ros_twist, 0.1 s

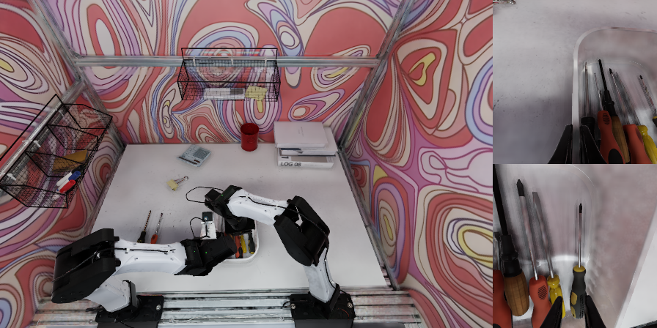R 239 -60 60, 8 -24 -97, 9 -96 25, 20. L 228 53 69, 78 -2 -62, 2 -100 5, 6. Camera -122 -57 883, 64 -1 -77, -1 -100 0

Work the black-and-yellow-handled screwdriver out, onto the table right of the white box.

right_twist: {linear: {x: 0.001, y: -0.018, z: -0.049}, angular: {x: 0.00, y: 0.00, z: 0.00}}
right_gripper: {position: 0.021}
left_twist: {linear: {x: 0.000, y: 0.000, z: 0.000}, angular: {x: 0.00, y: 0.00, z: 0.00}}
left_gripper: {position: 0.000}
